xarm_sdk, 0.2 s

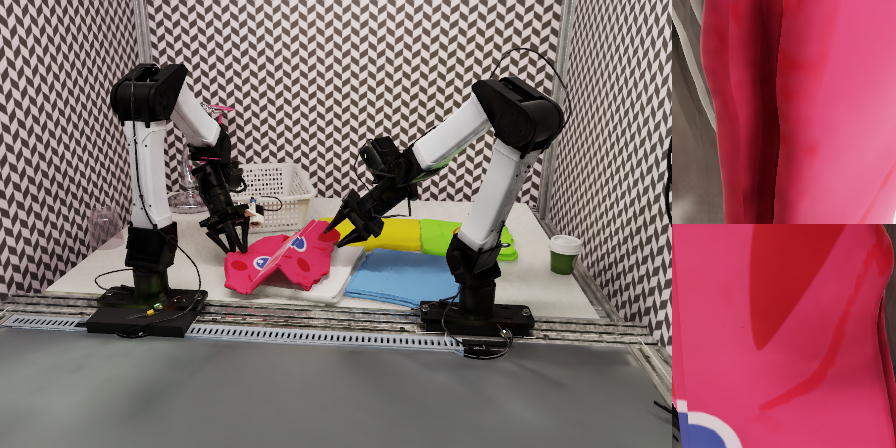R 168 -31 100, 12 73 -68, -3 -68 -74, 32. L 178 186 52, -33 -40 -86, -35 -79 50, 31. Camera -955 -148 541, 93 10 -34, 10 -99 0
right.set_servo_cartesian([168.4, -31.3, 99.9, -132.6, -3.3, -6.4])
right.set_gripper_position(303)
left.set_servo_cartesian([178.3, 185.5, 52.4, 149.7, 7.0, -27.7])
left.set_gripper_position(294)

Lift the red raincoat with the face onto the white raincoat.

right.set_servo_cartesian([162.7, -56.3, 78.4, -137.8, -2.0, -7.6])
right.set_gripper_position(403)
left.set_servo_cartesian([207.2, 194.6, 56.8, 154.2, 1.5, -27.8])
left.set_gripper_position(402)
